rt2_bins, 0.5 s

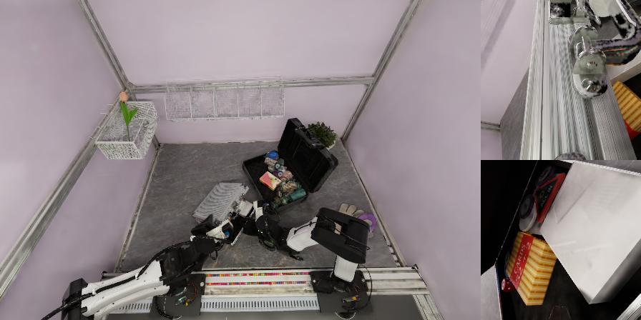R 231 57 40, 55 70 -45, 15 -62 -77, 0. L 198 170 136, 91 -21 -36, -42 -49 -77, 36. Camera -109 40 890, 63 2 -78, -1 -100 -3

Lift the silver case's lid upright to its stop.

0 128 128 121 128 128 128 255 125 123 120 138 125 125 169
